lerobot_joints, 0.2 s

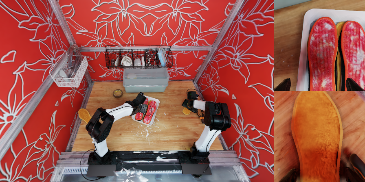R joints -6 108 58 -12 17 27, 404 -407 14, 41 -34 -85, -64 -77 0, 73. L joints -39 102 67 -20 -12 -17, 365 51 88, 55 -19 -81, -32 -95 0, 82. Camera -133 76 886, 64 0 -77, -1 -100 0
{"right_j1.pos": -6.2, "right_j2.pos": 108.3, "right_j3.pos": 58.3, "right_j4.pos": -12.2, "right_j5.pos": 17.3, "right_j6.pos": 27.4, "right_grip.pos": 76, "left_j1.pos": -39.4, "left_j2.pos": 102.2, "left_j3.pos": 66.6, "left_j4.pos": -19.8, "left_j5.pos": -11.7, "left_j6.pos": -16.6, "left_grip.pos": 86}

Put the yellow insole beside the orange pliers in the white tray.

{"right_j1.pos": -6.4, "right_j2.pos": 109.6, "right_j3.pos": 56.8, "right_j4.pos": -11.1, "right_j5.pos": 15.7, "right_j6.pos": 26.9, "right_grip.pos": 65, "left_j1.pos": -33.1, "left_j2.pos": 90.9, "left_j3.pos": 58.7, "left_j4.pos": -26.1, "left_j5.pos": -13.0, "left_j6.pos": -20.5, "left_grip.pos": 86}
